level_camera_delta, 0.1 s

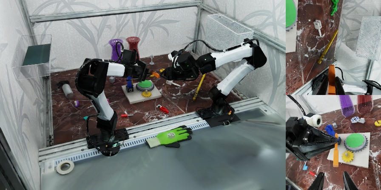R 109 650 1052, -72 42 55, 69 42 59, 30. L 43 669 1109, 71 42 57, 33 -91 27, 11. Camera 861, 0 60 80, 100 0 0

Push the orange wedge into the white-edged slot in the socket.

R503504504502503500499 L500500500500500500489
